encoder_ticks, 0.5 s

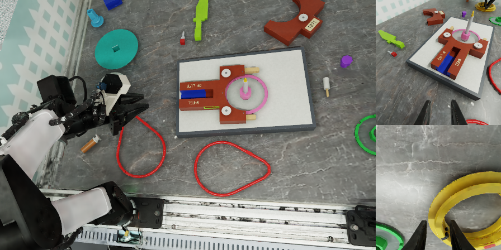R joints -16 105 66 -50 -1 -32, 311 -389 35, 2 0 -100, 27 -96 0, 30. L joints 24 76 33 -33 61 76, 256 259 109, 47 -75 -47, -85 -53 -1, 22. Camera -1 3 712, 31 21 -93, 7 -98 -20
1872,3247,2801,1481,2038,1687,30,2319,2911,2422,1670,2745,2910,22

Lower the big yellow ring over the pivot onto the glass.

1872,3251,2786,1496,2038,1702,30,2319,2911,2422,1670,2745,2910,22
